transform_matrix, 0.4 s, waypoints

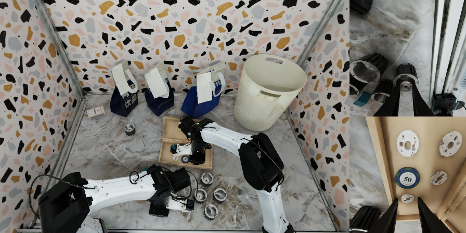R 331 -57 19, 3 -3 -100, 99 -10 3, 42. L 114 87 51, -1 -2 -100, -99 12 1, 24. Camera -109 53 868, 63 -1 -78, 0 -100 2
right matrix: 0.106 0.994 0.030 0.331 0.994 -0.105 -0.025 -0.057 -0.022 0.032 -0.999 0.019; gripper: 0.042
left matrix: -0.123 -0.992 -0.008 0.114 -0.992 0.123 -0.017 0.087 0.018 0.006 -1.000 0.051; gripper: 0.024

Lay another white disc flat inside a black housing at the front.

right matrix: 0.105 0.994 0.001 0.327 0.994 -0.105 -0.037 -0.059 -0.037 0.004 -0.999 0.006
left matrix: -0.122 -0.992 -0.005 0.115 -0.992 0.122 -0.027 0.085 0.027 0.002 -1.000 0.050; gripper: 0.013
